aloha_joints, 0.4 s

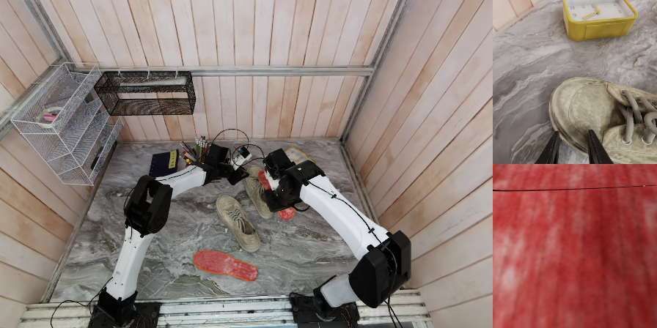R joints 29 82 77 -68 4 10, 273 -172 181, 27 8 -96, 30 -95 1, 15. L joints -30 138 106 -9 24 17, 503 -72 57, 38 -69 -61, -86 -51 4, 30. Camera -134 -55 869, 64 -3 -76, -3 -100 0
[-0.532, 2.401, 1.842, -0.163, 0.416, 0.293, 0.32, 0.500, 1.436, 1.352, -1.190, 0.074, 0.172, 0.16]

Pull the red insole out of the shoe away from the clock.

[-0.512, 2.240, 1.776, -0.289, 0.394, 0.276, 0.32, 0.693, 1.413, 1.382, -1.275, 0.076, 0.217, 0.00]
